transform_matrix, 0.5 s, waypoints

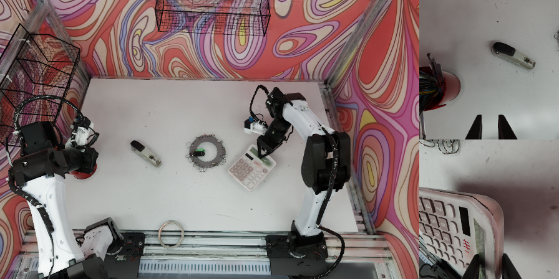R 307 -204 89, -25 24 -94, 67 -66 -35, 21. L 218 344 238, 56 -10 -82, -18 -98 0, 15. Camera -123 -5 932, 50 0 -87, 1 -100 1
right matrix: 0.700 0.669 -0.250 0.307 0.714 -0.657 0.243 -0.204 -0.002 -0.349 -0.937 0.089; gripper: 0.021
left matrix: 0.810 -0.181 0.558 0.218 -0.152 -0.983 -0.099 0.344 0.567 -0.005 -0.824 0.238; gripper: 0.015

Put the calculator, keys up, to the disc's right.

right matrix: 0.942 0.296 -0.156 0.346 0.334 -0.854 0.399 -0.288 -0.015 -0.428 -0.904 0.084; gripper: 0.000
left matrix: 0.810 -0.180 0.558 0.218 -0.150 -0.984 -0.099 0.344 0.566 -0.004 -0.824 0.238; gripper: 0.016
